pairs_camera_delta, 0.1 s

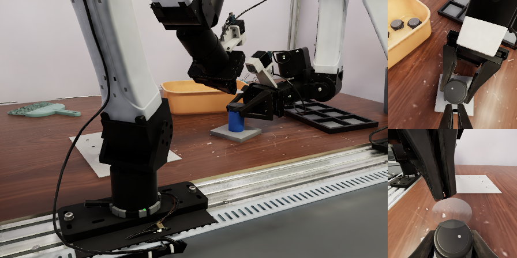R 98 -44 791, -86 31 -42, -50 -27 82, 39. L 77 -87 750, 42 45 79, 82 18 -54, 6. Camera 266, 0 -95 -32

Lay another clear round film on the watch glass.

R: position x=+0 y=+0 z=+0 rotation rx=+0.0 ry=+0.1 rz=+0.0 grip=-5 | L: position x=+4 y=+4 z=+8 rotation rx=+1.7 ry=+1.6 rz=-0.5 grip=-5
